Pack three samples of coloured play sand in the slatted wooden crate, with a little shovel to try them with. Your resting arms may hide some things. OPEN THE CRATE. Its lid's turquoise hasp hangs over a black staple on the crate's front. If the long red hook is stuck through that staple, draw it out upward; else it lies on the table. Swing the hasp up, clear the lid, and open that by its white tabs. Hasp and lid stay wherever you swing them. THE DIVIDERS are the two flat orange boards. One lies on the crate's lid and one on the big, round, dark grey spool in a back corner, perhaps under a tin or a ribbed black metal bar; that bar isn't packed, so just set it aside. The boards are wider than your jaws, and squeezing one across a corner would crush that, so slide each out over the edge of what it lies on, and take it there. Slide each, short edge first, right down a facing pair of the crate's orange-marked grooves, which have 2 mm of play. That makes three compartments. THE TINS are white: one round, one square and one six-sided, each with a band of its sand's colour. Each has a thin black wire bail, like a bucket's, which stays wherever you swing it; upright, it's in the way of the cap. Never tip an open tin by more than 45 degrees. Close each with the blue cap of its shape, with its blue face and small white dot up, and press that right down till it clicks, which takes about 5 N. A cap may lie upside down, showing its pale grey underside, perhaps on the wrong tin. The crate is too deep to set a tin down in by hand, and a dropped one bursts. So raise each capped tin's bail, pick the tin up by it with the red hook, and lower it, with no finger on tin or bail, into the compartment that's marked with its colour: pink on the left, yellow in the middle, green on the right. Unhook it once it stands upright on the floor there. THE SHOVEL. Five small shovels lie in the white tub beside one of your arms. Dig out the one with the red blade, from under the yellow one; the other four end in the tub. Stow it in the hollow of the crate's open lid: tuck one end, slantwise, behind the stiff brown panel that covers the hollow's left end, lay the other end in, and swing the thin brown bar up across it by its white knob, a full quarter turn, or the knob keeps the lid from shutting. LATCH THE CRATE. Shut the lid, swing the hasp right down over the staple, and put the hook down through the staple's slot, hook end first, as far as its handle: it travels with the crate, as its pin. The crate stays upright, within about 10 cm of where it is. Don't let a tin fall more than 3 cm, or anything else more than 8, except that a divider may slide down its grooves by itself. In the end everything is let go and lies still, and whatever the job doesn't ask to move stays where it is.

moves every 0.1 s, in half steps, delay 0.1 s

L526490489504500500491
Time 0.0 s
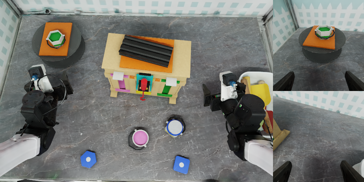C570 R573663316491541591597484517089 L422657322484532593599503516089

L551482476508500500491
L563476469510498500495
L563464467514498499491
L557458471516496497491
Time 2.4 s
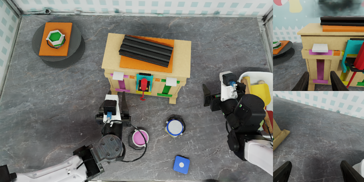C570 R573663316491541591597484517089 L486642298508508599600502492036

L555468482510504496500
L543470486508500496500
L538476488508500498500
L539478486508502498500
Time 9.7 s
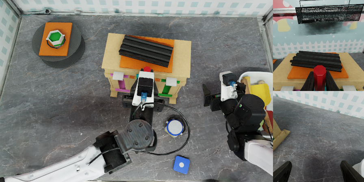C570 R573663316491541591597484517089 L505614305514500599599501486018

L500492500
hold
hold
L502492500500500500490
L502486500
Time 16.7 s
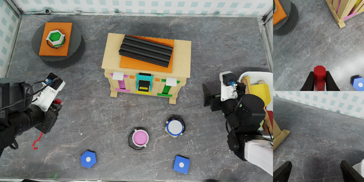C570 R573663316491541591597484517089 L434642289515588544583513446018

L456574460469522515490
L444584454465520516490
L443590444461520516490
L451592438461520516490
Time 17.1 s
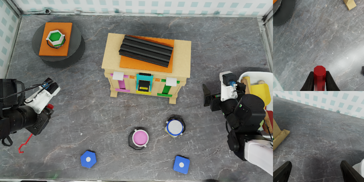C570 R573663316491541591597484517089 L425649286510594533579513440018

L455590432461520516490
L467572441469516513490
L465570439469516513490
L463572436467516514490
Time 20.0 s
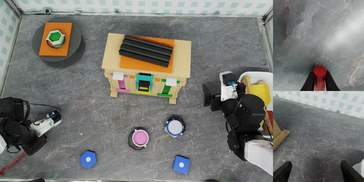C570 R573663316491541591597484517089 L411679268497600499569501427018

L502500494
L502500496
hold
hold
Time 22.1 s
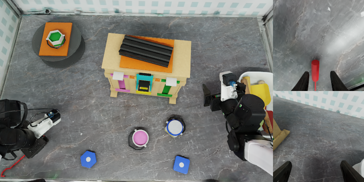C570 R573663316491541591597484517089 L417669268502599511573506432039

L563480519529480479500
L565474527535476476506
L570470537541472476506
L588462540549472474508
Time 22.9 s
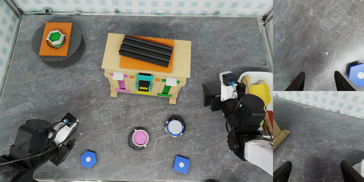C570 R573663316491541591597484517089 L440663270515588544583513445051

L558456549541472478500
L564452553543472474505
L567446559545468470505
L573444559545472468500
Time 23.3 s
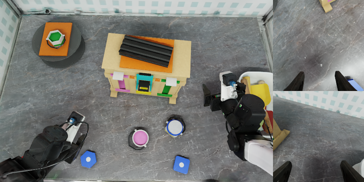C570 R573663316491541591597484517089 L450660273518580557586515452055

L579446561545472468505
L581444562545472466505
L585442560545474466500
L587440564544474464506
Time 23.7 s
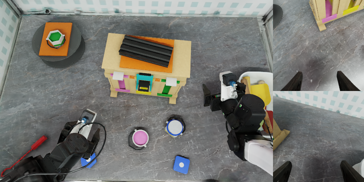C570 R573663316491541591597484517089 L462659277519571568590516458060

L589436566544474462506
L589430566544476460500
L597422566546476460505
L603414567548478458505
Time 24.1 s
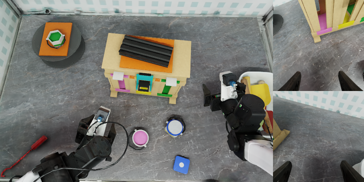C570 R573663316491541591597484517089 L472660283518561578593516466067

L599414564546478458500
L595416562546478458505
L593420560544478460505
L589424556542480460500
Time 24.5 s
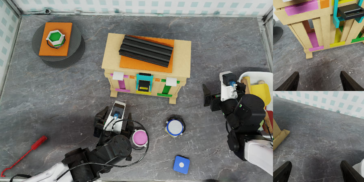C570 R573663316491541591597484517089 L486657290517546587596514474074

L566428543534484464500
L554432536531486469500
L549436530529488473500
L551446530525488477500
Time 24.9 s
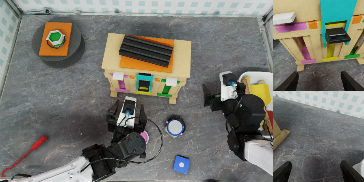C570 R573663316491541591597484517089 L494653295516535592598508480074

L545452524523490479500
L537454520519492479500
L531454517519492481500
L531458517517492481500
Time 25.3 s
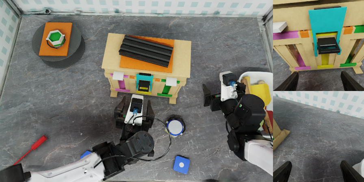C570 R573663316491541591597484517089 L499652297515529595598507483074

L531460517515494483500
L531462515515494483500
L527462513515494483500
L522464509513496485500
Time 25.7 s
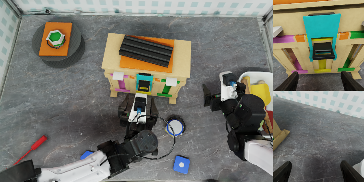C570 R573663316491541591597484517089 L502652299514526596599506485074

L516466507511496485500
L514464505509496486500
L514466505509496486500
L514468505509496488500
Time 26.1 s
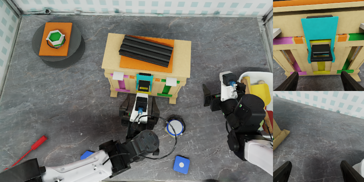C570 R573663316491541591597484517089 L503650299513523596599504485074

L512474503507498488500
L506484502504498492500
L502494502
hold
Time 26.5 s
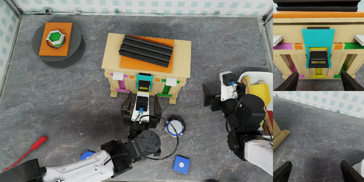C570 R573663316491541591597484517089 L504647300513520597599501487074

hold
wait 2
L501504514
L503506526
L504506534
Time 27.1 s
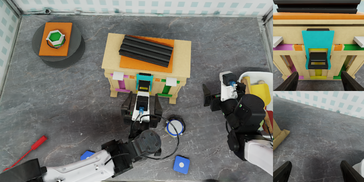C570 R573663316491541591597484517089 L505648301513520597599500487074

L503504532
L501504528500504500489
L503502524500504500489
L505504524500504502494
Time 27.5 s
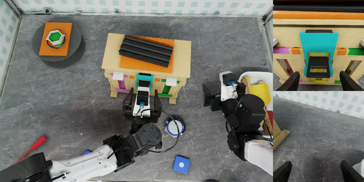C570 R573663316491541591597484517089 L504649305512520597599499488064

L505502524
L503502524
L501502518
L501502514
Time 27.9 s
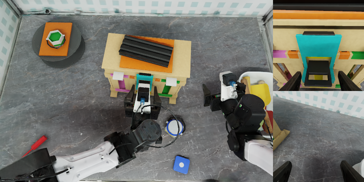C570 R573663316491541591597484517089 L505649307511520597599500488064

L502502510
L504502508
L502502508
L502502508
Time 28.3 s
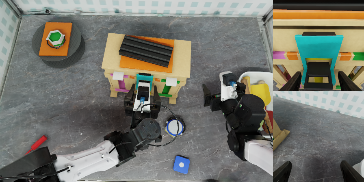C570 R573663316491541591597484517089 L505649307512520597599500488064

L500500506
hold
hold
hold
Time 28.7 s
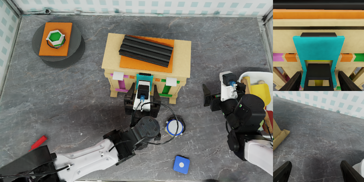C570 R573663316491541591597484517089 L505649308513520597599500486064

hold
L500500500500500500495
L498500500500500500495
L498500500500500500493
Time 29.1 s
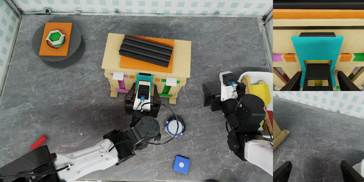C570 R573663316491541591597484517089 L505649308514520597599500486059

L498500500500500500493
L500500498500500500493
L500500498500500500493
L502500496500500500493
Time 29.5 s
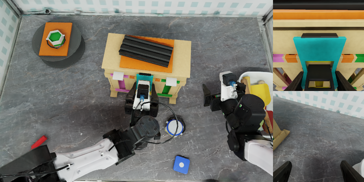C570 R573663316491541591597484517089 L504649309513520597599501487051

L502500496500500500493
L502500498500500500495
L500500500500500500495
L500500500500500500506
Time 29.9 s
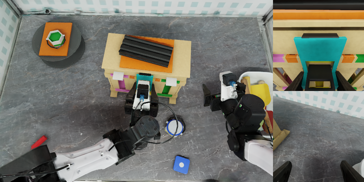C570 R573663316491541591597484517089 L504649309513520597599501487051

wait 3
L497506488492500504508
L495512474484500507500
L492508466480500509500
L492506460478500509500
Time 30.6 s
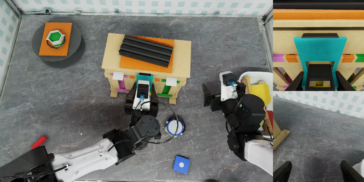C570 R573663316491541591597484517089 L504649308513523596599501487051

L490502458478500509500
L490498458478500509500
L490494458480500507500
L490490458480500507500
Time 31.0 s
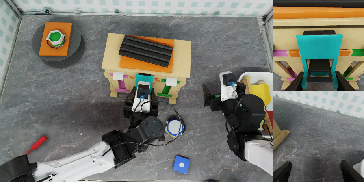C570 R573663316491541591597484517089 L504648303513533593599501486051

L490488458480500507500
L488484460480500507500
L488480460480500507500
L488476460482500507500
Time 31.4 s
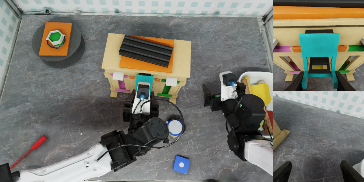C570 R573663316491541591597484517089 L503646300512541590599501486051

L488472462482498507500
L488468464482500507500
L493456468484500503500
L497442472488500499500
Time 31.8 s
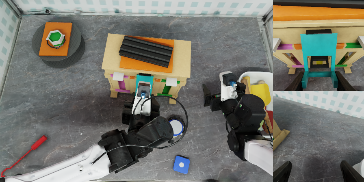C570 R573663316491541591597484517089 L503644297511550586599502486051

L497448478494498496500
L497452482
L497456486506498494500
L497458488508498494500
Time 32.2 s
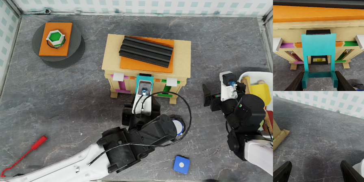C570 R573663316491541591597484517089 L503643296511555583599502486052

L498458490508498494500
L498458490508498494500
L498462492508498496500
L498472498506498498500
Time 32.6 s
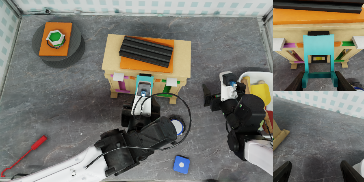C570 R573663316491541591597484517089 L503639294512553584599500486052

L498484504
L498492506
L498492506
L500494506
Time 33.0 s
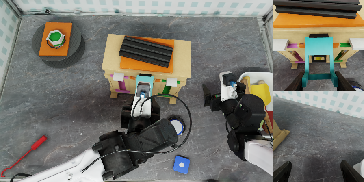C570 R573663316491541591597484517089 L503638294512553584599500486051

L500494506
L500494506
L500494506
L500494506
L500496506
L500496506
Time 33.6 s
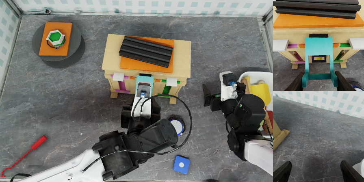C570 R573663316491541591597484517089 L503638294512553584599501486051

L500498502502500498490
L500500498500500500490
hold
hold
L500500500500500500524
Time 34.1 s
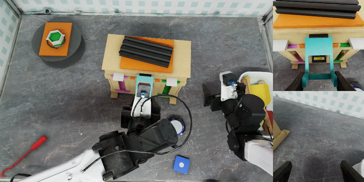C570 R573663316491541591597484517089 L503638294512553584599501486051

L500502500500500500524
L498506498498500498516
L494526490492500502500
L493536488490502506500
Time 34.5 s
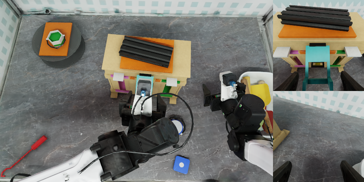C570 R573663316491541591597484517089 L504633295513548587599498487074

L494538490490502506500
L494538490490502506500
L496534490490502506500
L498524492492502504500
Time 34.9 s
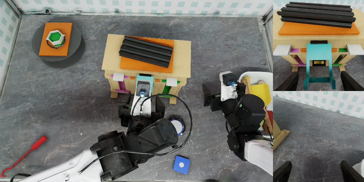C570 R573663316491541591597484517089 L503636294512550586599500487074

L502516496
L502512498
L502508500
L502508500
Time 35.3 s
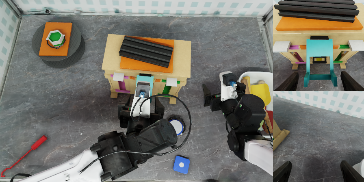C570 R573663316491541591597484517089 L503637294512552584599500486074

L502506500
hold
hold
hold
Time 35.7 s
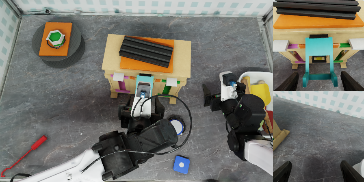C570 R573663316491541591597484517089 L503638294512553584599501486074

hold
R489492472492492500500 L497488482
R478486445482482503500 L494478462500500502500
R471480425478476503500 L492468450
R463472428478472503500 L464450464504508498500
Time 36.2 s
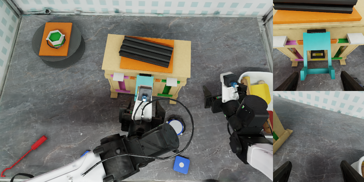C570 R571656312487541590597485521089 L504640288512555582598503483074

R461478432476470501500 L439432483510516490500
R459478442476470501500 L426428495511520487500
R452462464482468501500 L426436501511526487500
R443454479486466503500 L434448503510530492500
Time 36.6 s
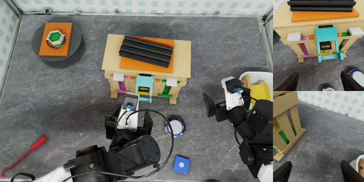C570 R566649304476546585593486534089 L492633285520553582597500476074

R435454485488462503500 L432458499510534496500
R447472484490470502500 L462462500508528496500
R441468487490468500500 L466464498510530494500
R434462491488464501500 L462470496510532494500
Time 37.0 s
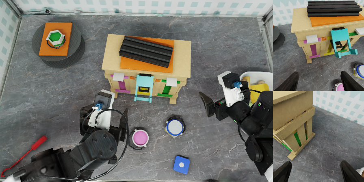C570 R560643304465549580588488546089 L482629285530551580594499465074

R426448497490462500500 L446476494510532496500
R424446497490460502500 L446468492512534491500
R422454491486458503500 L454472490514536493500
R425460489484458501500 L459484488512536495500
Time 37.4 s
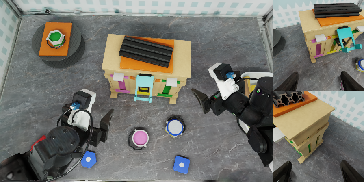C570 R548632307450551570577490563089 L467629286540548578590498456074

R425456489484458501500 L465490486512536497500
R423454487486458501500 L467492485512538497500
R427456487486460503500 L469494485512536497500
R426458491486460503500 L467494485512534497500
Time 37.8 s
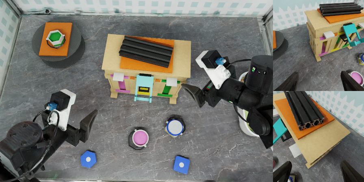C570 R538624309440553559566491575089 L458630286545546576586497450074

R426458495486460503500 L469494483514534497500
R428460495488460501500 L471492485514532497500
R428468505488462501500 L467492485514532499500
R429478515488464501500 L465492490514530499500
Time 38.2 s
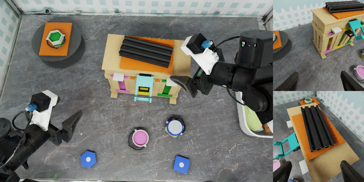C570 R528616313431555547552493585089 L448631286550544575584497445074

R431488523486466503500 L464494492514528501500
R452498508488474503500 L487492489514526499500
R462502504488478503500 L511486485514526499500
R466500502490482502500 L523480485514522499500
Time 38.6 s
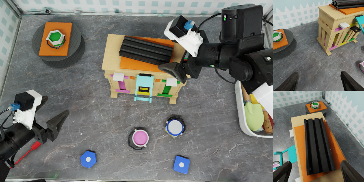C570 R519615319426557537542496591089 L441633287554543572581498441074

R460496512494482502500 L518480489512516499500
R464500510492484502500 L512482493512512499500
R470504503492484502500 L510482494510510500500
R476502499492486502500 L508484496510508500500
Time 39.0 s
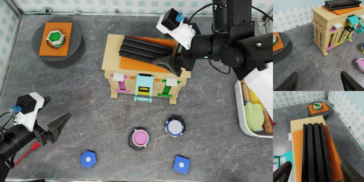C570 R516614324425557534538496592089 L443632286557542570578499437074

R478502497492488504500 L506488498506504502500
R476500495492488504500 L502492502
R476502497492488504500 L498494504
R476500497494488502500 L496496504
